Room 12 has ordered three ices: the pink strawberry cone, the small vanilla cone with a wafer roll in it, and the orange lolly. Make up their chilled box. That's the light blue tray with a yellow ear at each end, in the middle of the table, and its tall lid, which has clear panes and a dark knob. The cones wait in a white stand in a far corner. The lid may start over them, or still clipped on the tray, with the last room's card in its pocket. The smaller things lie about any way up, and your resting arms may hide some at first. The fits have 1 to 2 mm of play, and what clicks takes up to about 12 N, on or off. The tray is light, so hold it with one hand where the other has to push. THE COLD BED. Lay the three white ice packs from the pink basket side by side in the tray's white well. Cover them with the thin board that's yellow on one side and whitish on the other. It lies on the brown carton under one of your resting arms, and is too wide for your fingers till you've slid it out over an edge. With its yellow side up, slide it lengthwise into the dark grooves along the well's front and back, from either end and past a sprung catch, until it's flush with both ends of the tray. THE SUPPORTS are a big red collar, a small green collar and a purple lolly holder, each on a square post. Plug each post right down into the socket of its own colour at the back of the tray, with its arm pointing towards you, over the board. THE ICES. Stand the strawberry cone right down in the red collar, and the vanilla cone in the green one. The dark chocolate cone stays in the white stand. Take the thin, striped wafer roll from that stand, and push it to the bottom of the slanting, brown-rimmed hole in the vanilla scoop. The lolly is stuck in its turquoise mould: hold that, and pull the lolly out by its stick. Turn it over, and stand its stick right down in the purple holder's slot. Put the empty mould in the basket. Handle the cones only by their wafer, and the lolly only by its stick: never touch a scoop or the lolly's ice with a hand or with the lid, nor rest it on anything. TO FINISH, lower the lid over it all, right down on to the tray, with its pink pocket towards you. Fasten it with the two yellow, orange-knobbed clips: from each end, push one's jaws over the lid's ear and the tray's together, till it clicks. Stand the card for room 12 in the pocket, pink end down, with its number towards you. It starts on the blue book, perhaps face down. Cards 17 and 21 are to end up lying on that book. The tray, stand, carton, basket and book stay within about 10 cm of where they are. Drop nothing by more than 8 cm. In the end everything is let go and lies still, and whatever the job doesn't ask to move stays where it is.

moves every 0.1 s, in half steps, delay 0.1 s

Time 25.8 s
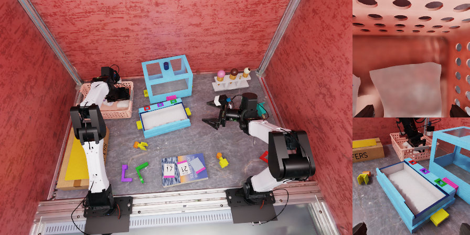C558 R526680370407521530530500595088 L417716417513592538599485504072

L502520504
L503518500
L502518497
L502518494
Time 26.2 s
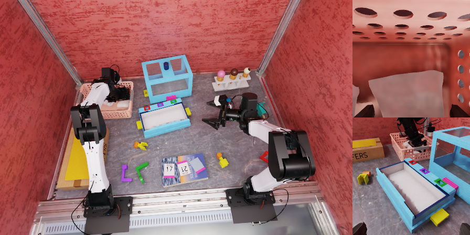C558 R526680370407521530530500595088 L417716418513591540599485504072

L502518494
L502516494499498502495
L504510495499500502495
L501504498499500502490
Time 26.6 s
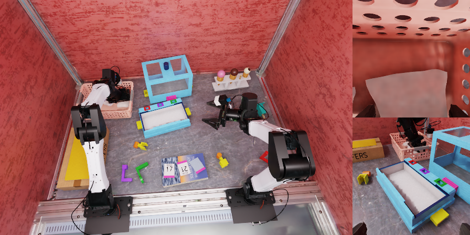C558 R526680370407521530531499595088 L417718417512591539599485505068

L499498502500500500490
L497498500500500500490
L500498500500500500490
L500496500500500500490
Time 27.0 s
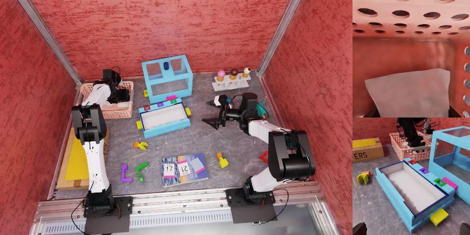C558 R526680370407521530531499595088 L417719417512591539599485505055

L500498500500500500490
L498498499500500500490
L500498500500500500490
L498498499500500500495
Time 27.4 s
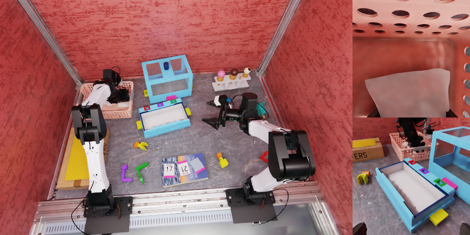C558 R526680370407521530531499595088 L417719417512591539599485505052

L500498500500500500495
L494486501500500500495
L490476500500500500505
L488464498
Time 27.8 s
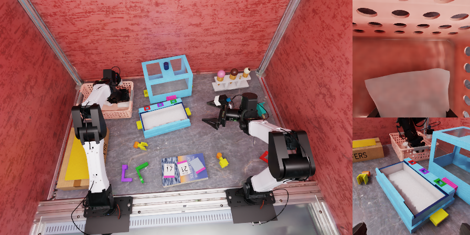C558 R526680370407521530531499595088 L417718417512592538599485505053

L490454503
L483430502
L474410500
L477390481
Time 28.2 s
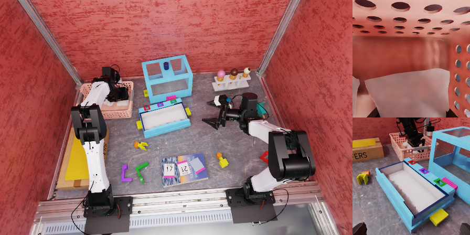C558 R526680370407521530531499595088 L417712417512592538599485505053

L484380462502500501500
L520382427498498499500
L552372406503498500500
L575376391504494501500
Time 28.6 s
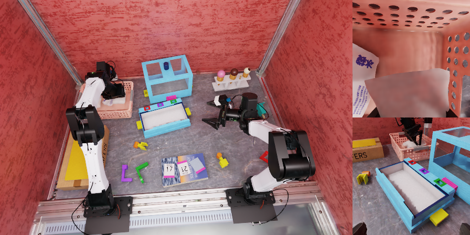C558 R526680370407521530531499595088 L416703411511593534599485507053

L595388391504492501500
L606410403504488501500
L605432404502482501500
L613450413502478501500
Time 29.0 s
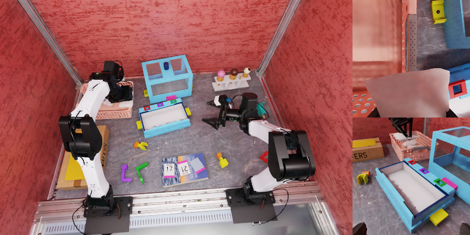C558 R526680370407521530531499595088 L433689394512593534599485507053

L619460421502476501500
L627474443504474501500
L629488460507472501500
L626508486509470502500
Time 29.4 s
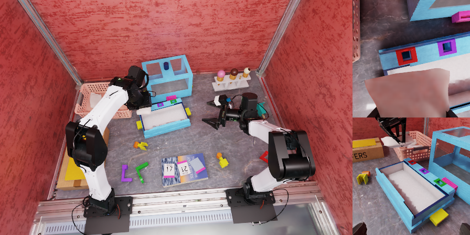C558 R526680370407521530531499595088 L458686382510594533598486511053

L623526509509470502500
L617542540510472500500
L610548552513472500500
L587538557514476498500
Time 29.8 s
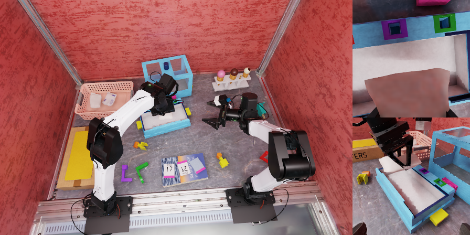C558 R526680370407521530531499595088 L484695380506594533597487519053

L569524558517478498500
L544508548514482498500
L527500540514486498500
L509490527512490502500
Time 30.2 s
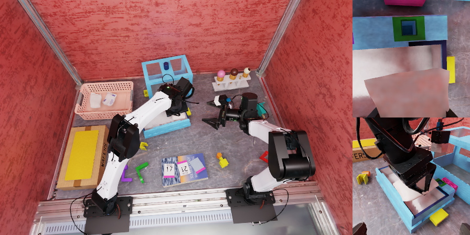C558 R526680370407521530531499595088 L495701386505593536596485524053

L498486519509492502500
L495484516509494502500
L492484514507496503500
L493486512507496503500
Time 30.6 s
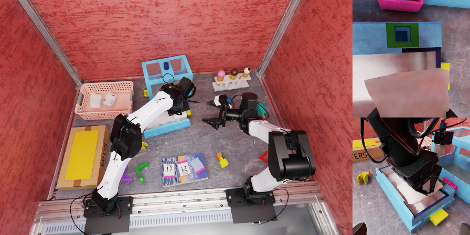C558 R526680370407521530531499595088 L496701387505593537595484527052

L493486512507496503500
L493488509506496502500
L495492506
L498494503
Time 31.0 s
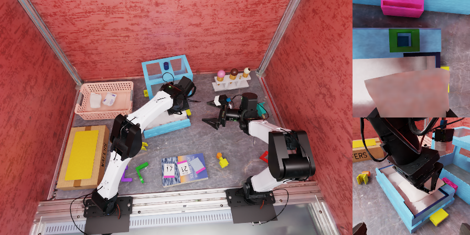C558 R526680370407521530531499595088 L495700389503592540595485528052

L499496502
L502496501
hold
hold
hold
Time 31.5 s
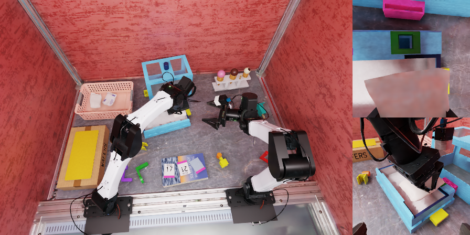C558 R526680370407521530531499595088 L495700389503592540595485528052

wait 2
L495510503500500497500
L487520507499500494500
L491530505
L490530503
L499522504501502493500
